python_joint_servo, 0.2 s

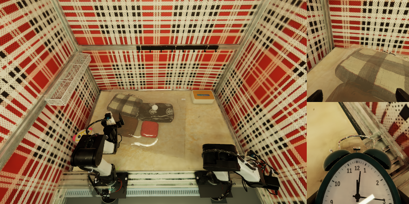R joints -103 58 19 -38 -38 -68, 65 -484 43, 55 -32 -77, -51 -86 0, 85. L joints -1 90 12 75 -13 -4, 369 334 146, 98 19 -6, 19 -98 6, 92. Camera -119 54 892, 63 -1 -77, -1 -100 0
right.servo_j([-1.794, 1.008, 0.338, -0.662, -0.657, -1.189])
right.gripper.move(0.085)
left.servo_j([-0.011, 1.575, 0.211, 1.314, -0.219, -0.063])
left.gripper.move(0.092)

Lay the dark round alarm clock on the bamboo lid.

right.servo_j([-1.788, 1.006, 0.353, -0.680, -0.655, -1.183])
right.gripper.move(0.044)
left.gripper.move(0.088)
